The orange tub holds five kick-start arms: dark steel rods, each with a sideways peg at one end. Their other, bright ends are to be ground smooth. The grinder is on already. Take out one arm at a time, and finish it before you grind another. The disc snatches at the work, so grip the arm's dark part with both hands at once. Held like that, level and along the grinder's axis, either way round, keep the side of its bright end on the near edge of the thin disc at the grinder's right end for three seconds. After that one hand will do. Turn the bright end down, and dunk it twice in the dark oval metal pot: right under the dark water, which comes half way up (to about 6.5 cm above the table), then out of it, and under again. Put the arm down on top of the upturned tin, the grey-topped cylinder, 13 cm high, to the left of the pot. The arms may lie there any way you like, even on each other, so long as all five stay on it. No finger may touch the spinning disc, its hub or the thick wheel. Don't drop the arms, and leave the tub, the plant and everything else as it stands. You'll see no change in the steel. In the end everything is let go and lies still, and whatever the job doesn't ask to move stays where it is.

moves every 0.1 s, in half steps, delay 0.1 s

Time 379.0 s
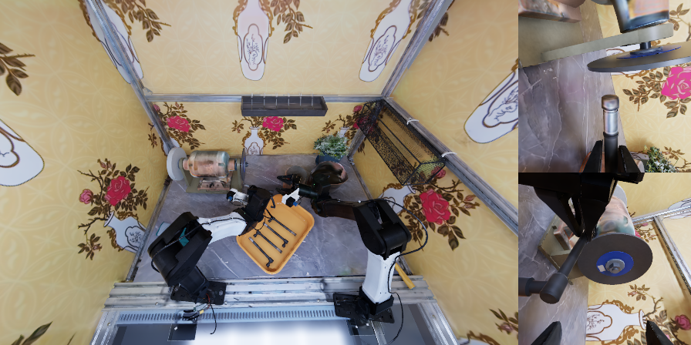C550 R522660365408507537504404527064 L495664364489536593514408538010

R489512507 L473464517509470486491
R491510508 L476460517510474488491
R489510507 L481454520512474489491
R491510508 L482454519513478490491
R492512509 L483456515515480494491
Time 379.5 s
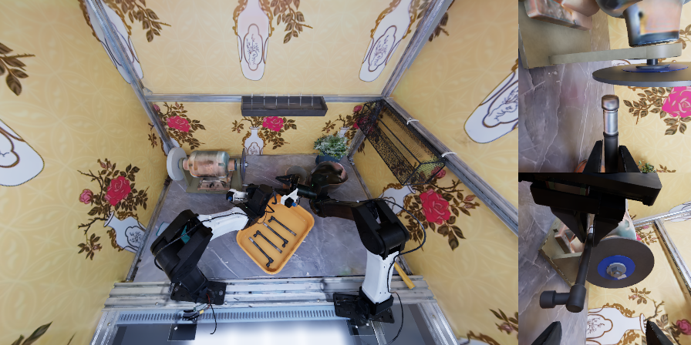C550 R521660365407507536503404527064 L493663366484539591504409541010

R495512509 L481462510513482497491
R495512509 L484462510514484499491
R495512509 L486460511514484499491
R495512509 L486458511514486499491
R497512507 L488462511514486499491
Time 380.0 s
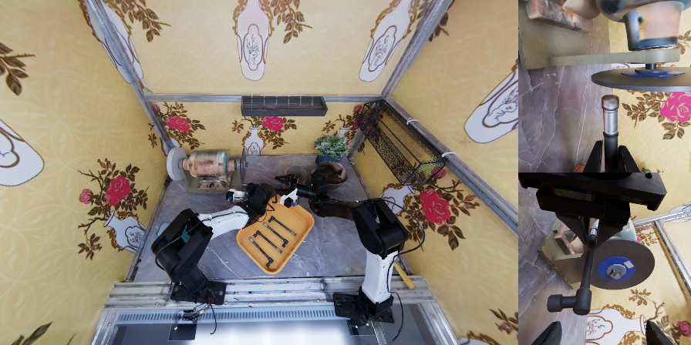C550 R520660365407507536503404527064 L493662366482538590503408539010

R499508504 L489472507511490499491
L492482504508492499491
L496490502
L499494502
L502496501
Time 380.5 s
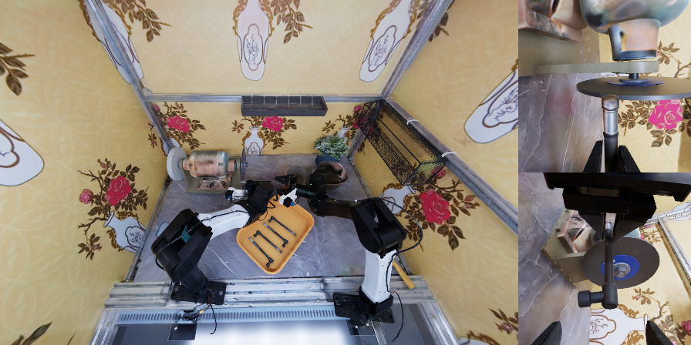C550 R520662366407508536502404528064 L491658367477534591501406535010

hold
hold
hold
hold
hold
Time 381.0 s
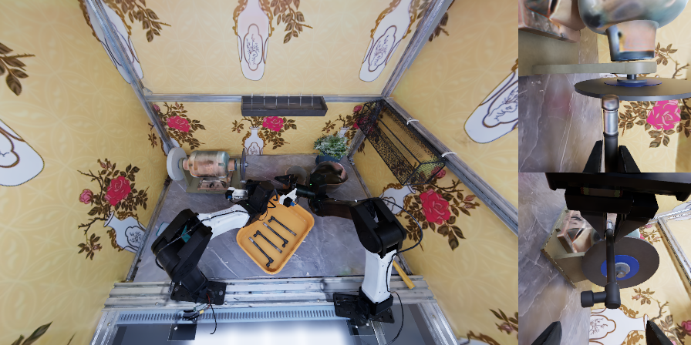C550 R520662366407508536502404528064 L491658367477534591500406535010

hold
hold
hold
hold
hold
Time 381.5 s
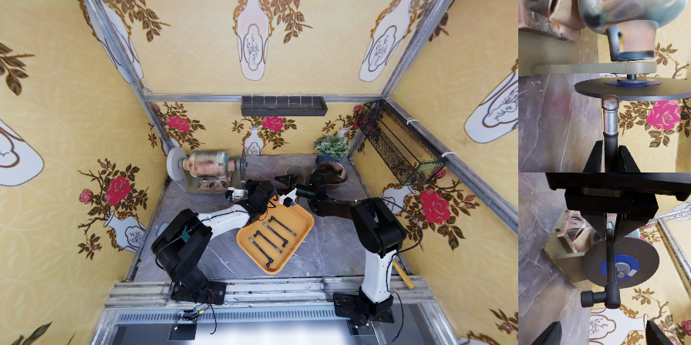C550 R520662366407508536502404528064 L491658367477534591500406535010

hold
hold
hold
hold
hold
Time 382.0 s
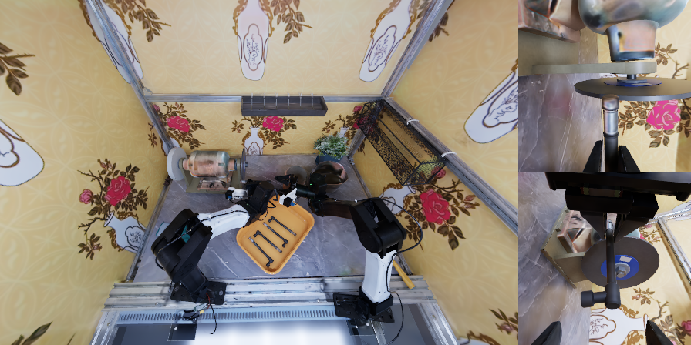C550 R520662366407508536502404528064 L491658367477534591500406535010

hold
hold
hold
hold
hold
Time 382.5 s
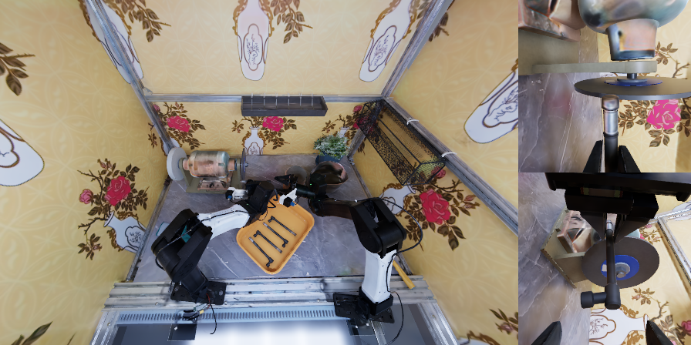C550 R520662366407508536502404528064 L491658367477534591500406535010

hold
hold
hold
hold
hold
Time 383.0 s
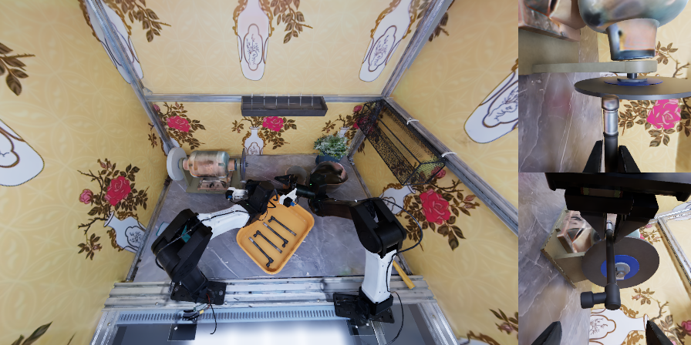C550 R520662366407508536502404528064 L491658367477534591500406535010

hold
hold
hold
hold
hold
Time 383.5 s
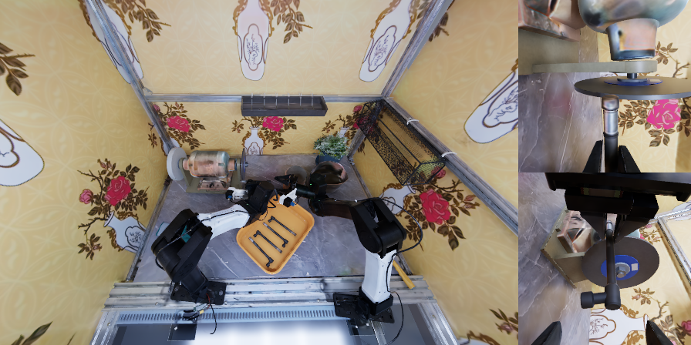C550 R520662366407508536502404528064 L491658367477534591500406535010

hold
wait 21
R484506507
R466510513497502503500
R448508510499500502500
R446504503
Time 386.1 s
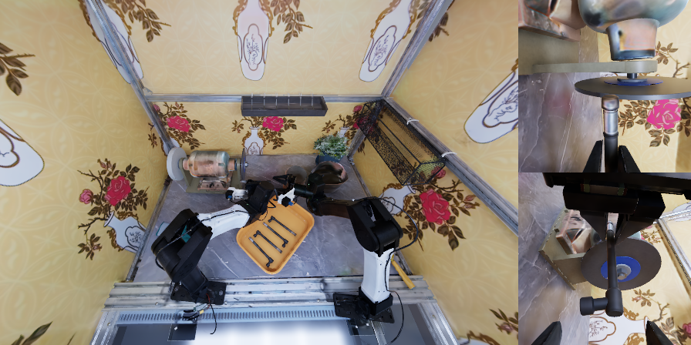C550 R516663367407508536502404528064 L491658367477534591500406535010

R459494500499500502500
R478494505
R492500507
R499506507494502501492
R499506504494502501492
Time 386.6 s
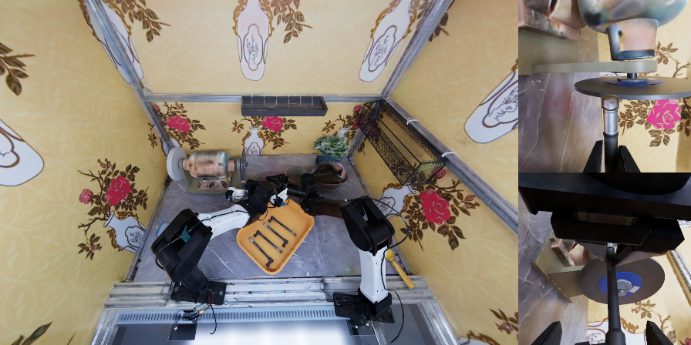C550 R510662367406507535503403526060 L491658367477534591500406535010

R500504503494502501460
R500502503494502501460
R500502503494500501462
R500502503494500501465
R500502503494500501465
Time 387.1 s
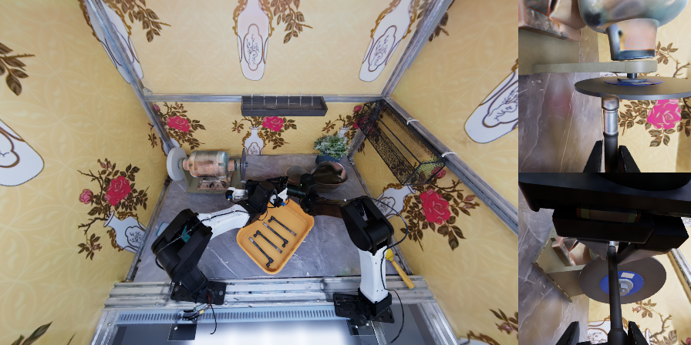C550 R510662367406507535503404526036 L491658367477534591500406535010

R500502503494500501465
R500502510 L499500507500502500491
R499504517494500501490 L497500516
R500504516494502501490 L500500516
R502506517494502501490 L503502518
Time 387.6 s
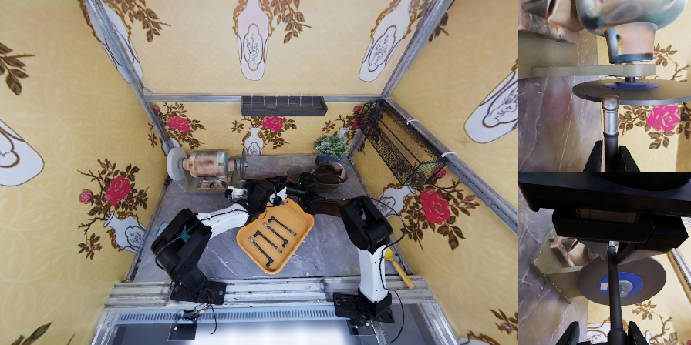C550 R508662368406506534503404526036 L490657368476534591501406535010

R503508515 L505504519
R502510520 L505506522
R505512519494502498490 L507510523
R506512515 L508510519
R510510513 L510508516
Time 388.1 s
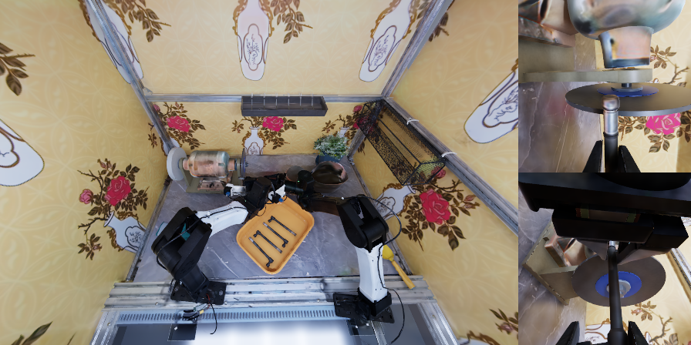C550 R507661371406506534503404527036 L489657371476534591501406535010

R510508513 L510508516
R510510510 L511510514
R511512509 L511510512
R511512506 L511510509
R509512505 L509510508
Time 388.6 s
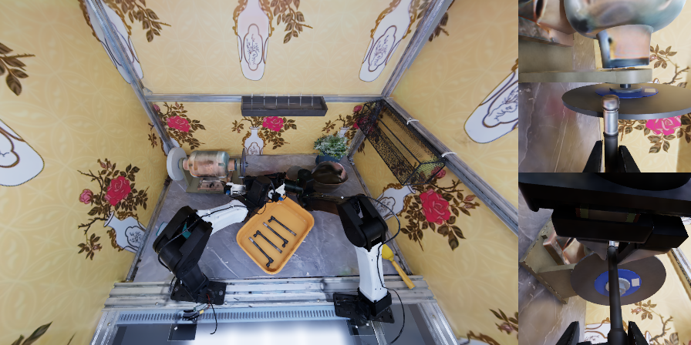C550 R507661372406506534503404527036 L489657372476534591501406535010

R509510505 L509510508
R511512506 L509510508
R509510505 L509510508
R505508504 L508506506
R503506503 L505504504
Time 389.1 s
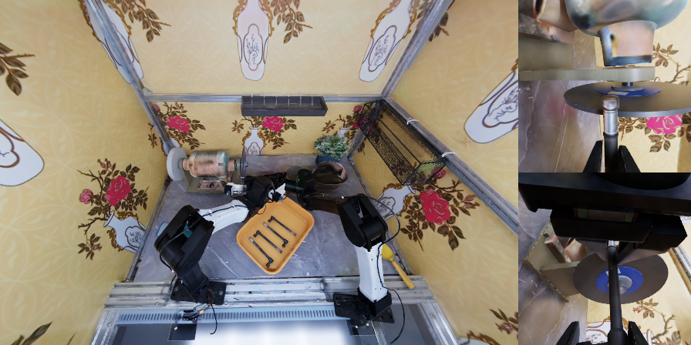C550 R508662372406507534503404528036 L490658373477534591501406535010

R502504501 L503502503
L503502503
hold
hold
hold
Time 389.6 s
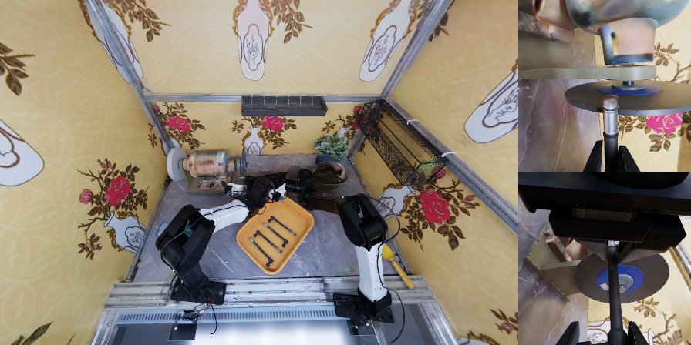C550 R508662373406507534503404528036 L490658373477534591501406535010

hold
hold
hold
hold
hold
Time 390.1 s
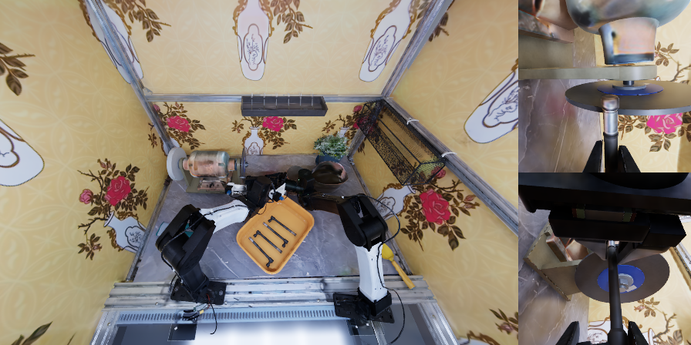C550 R509662373406507534503404529036 L490658373477534591501406535010

hold
hold
hold
hold
hold
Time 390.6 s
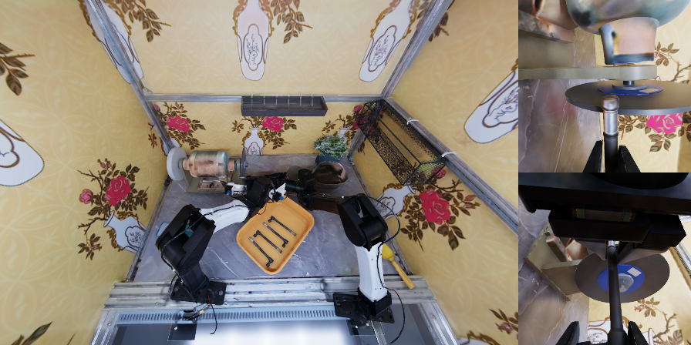C550 R509662373406508534503404529036 L490658373477534591501406535010

hold
hold
hold
hold
hold
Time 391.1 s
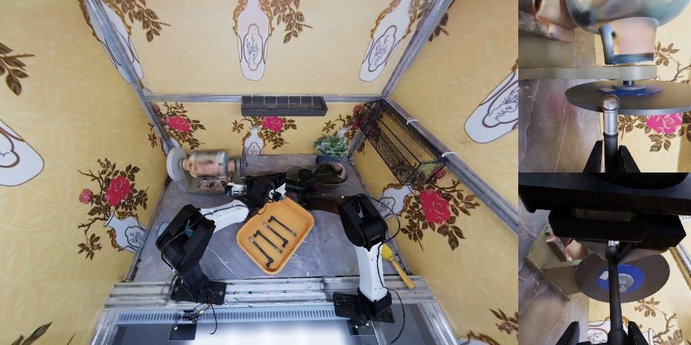C550 R509662373406508534503404529036 L490658373477534591501406535010

hold
hold
hold
hold
hold
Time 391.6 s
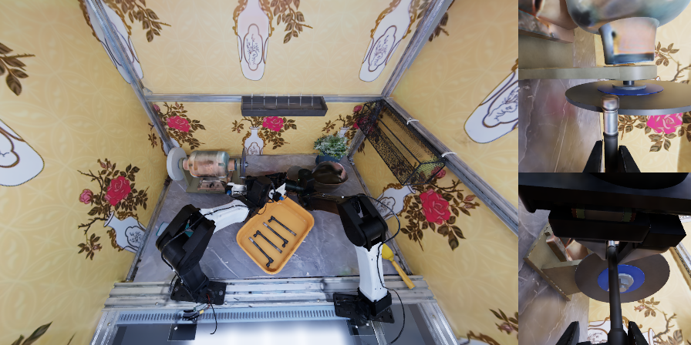C550 R509662373406508534503404529036 L490658373477534591501406535010

hold
hold
hold
hold
hold
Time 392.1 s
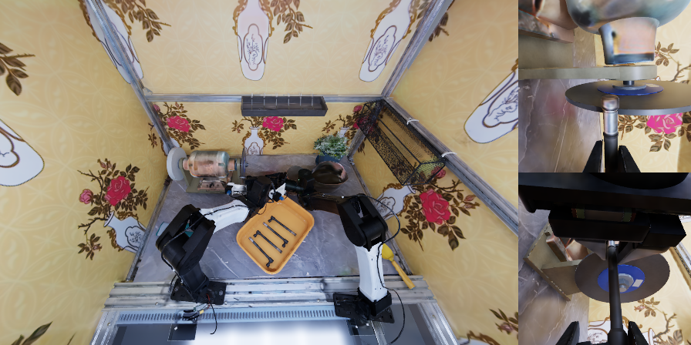C550 R509662373406508534503404529036 L490658373477534591501406535010

hold
hold
hold
hold
hold
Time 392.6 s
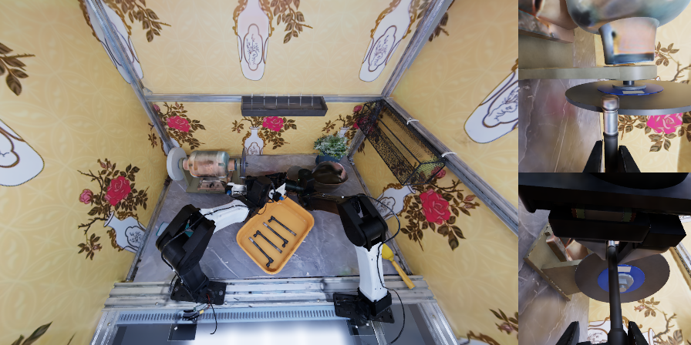C550 R509662373406508535503404529036 L490658373477534591501406535010

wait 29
R501500483 L500498482
R501500464 L499498463
R501498467 L498498465500498500523
R500488477 L494490472501498498523
R497474487507496501490 L490476481504494501518
R493460489512494504490 L487480481502494504500
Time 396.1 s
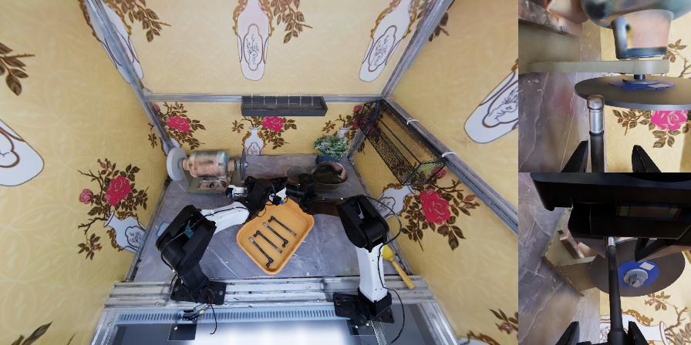C550 R511669370409513539502406535036 L491659371480535592498406535032

R492448488516492505490 L485488477498494509500
R489438491519490508490 L483502476494494513500
R496440489519490508490 L476512457489494517500
R504444488518490507490 L468522441484492520500
R525470492508496499490 L472526418477500522500
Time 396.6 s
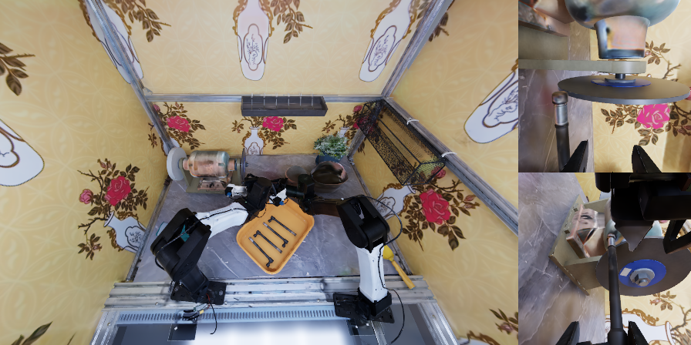C550 R510667369407512536501406533036 L491654368479532592496405532032

R543504494498502490490 L477530404473506524500
R542518496494504488490 L482534421474506523500
R560512499489514478490 L484540425466512526500
R572496497487518469490 L486550425459516531500
R585472494487524461490 L490554417451524535500
